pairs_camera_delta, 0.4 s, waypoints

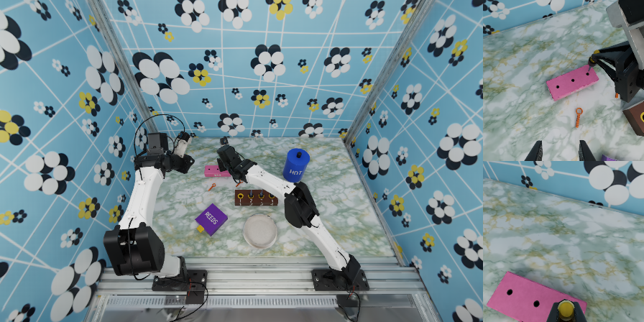R -81 -16 976, -29 -27 92, 94 -27 22, 11. L -216 -2 818, 31 -6 95, 91 31 -28, 30. Camera 884, -1 -62 -78

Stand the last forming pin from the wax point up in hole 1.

R: position x=+27 y=+18 z=-30 rotation rx=-20.6 ry=-10.1 rz=+7.3 grip=-11 | L: position x=+97 y=+11 z=-74 rotation rx=+6.3 ry=+10.6 rz=-12.2 grip=+1
